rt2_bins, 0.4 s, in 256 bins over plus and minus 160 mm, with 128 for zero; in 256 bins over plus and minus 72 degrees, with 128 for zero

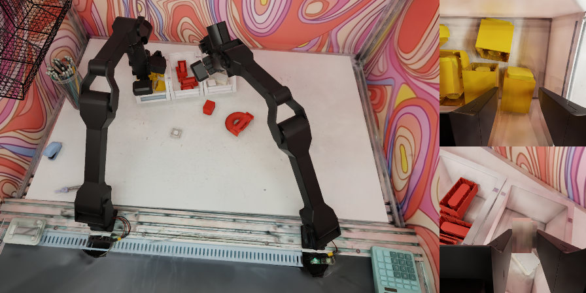R 551 30 113, 66 28 -70, 54 -82 18, 19. L 473 268 46, -2 0 -100, -97 -24 2, 40. Camera -159 -29 811, 47 2 -88, 8 -100 2

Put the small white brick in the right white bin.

0 134 126 119 126 128 129 255 128 128 128 128 128 128 138
